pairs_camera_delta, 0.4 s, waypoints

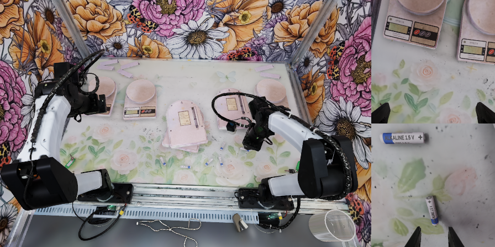R 261 88 867, -7 47 88, 46 -77 45, 29. L -354 -54 787, -6 12 99, 99 -14 8, 93. Camera 842, 0 -51 -86

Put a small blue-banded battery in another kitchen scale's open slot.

R: position x=-3 y=+7 z=+6 rotation rx=-1.0 ry=-5.2 rz=-7.5 grip=+1 | L: position x=+0 y=+0 z=+0 rotation rx=+0.0 ry=+0.0 rz=+0.1 grip=+1
